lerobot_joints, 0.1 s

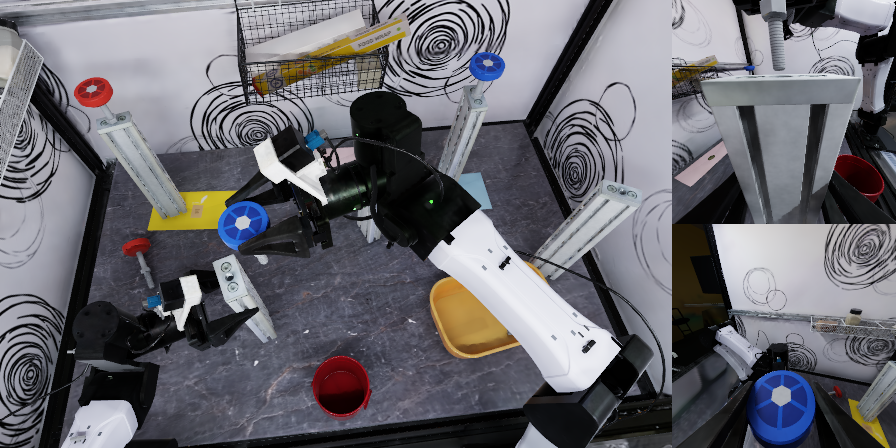R joints 40 106 113 -16 -70 -8, 251 112 457, -34 94 -5, 94 34 -1, 58. L joints 0 54 20 38 68 1, 239 150 270, 38 -92 3, -92 -38 -8, 61. Camera 15 4 865, 50 1 -87, -1 -100 -1
{"right_j1.pos": 40.2, "right_j2.pos": 105.9, "right_j3.pos": 113.4, "right_j4.pos": -16.5, "right_j5.pos": -69.9, "right_j6.pos": -7.9, "right_grip.pos": 62, "left_j1.pos": -0.5, "left_j2.pos": 53.6, "left_j3.pos": 20.1, "left_j4.pos": 37.5, "left_j5.pos": 67.5, "left_j6.pos": 1.0, "left_grip.pos": 65}

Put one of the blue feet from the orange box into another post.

{"right_j1.pos": 42.6, "right_j2.pos": 111.4, "right_j3.pos": 118.3, "right_j4.pos": -8.1, "right_j5.pos": -74.8, "right_j6.pos": -1.0, "right_grip.pos": 42, "left_j1.pos": -0.9, "left_j2.pos": 56.7, "left_j3.pos": 16.3, "left_j4.pos": 40.3, "left_j5.pos": 68.1, "left_j6.pos": 0.1, "left_grip.pos": 42}
